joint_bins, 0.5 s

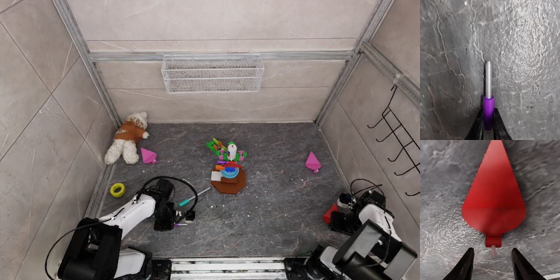R joints -46 70 32 -46 -3 -28, 138 -438 34, 13 -4 -99, -31 -95 0, 44. L joints -17 75 32 -43 10 74, 169 221 18, 0 -19 -98, -100 2 0, 10. Camera -122 67 897, 64 -1 -77, -1 -100 0

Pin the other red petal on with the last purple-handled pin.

128 134 122 139 128 128 122 128 128 128 128 128 128 0
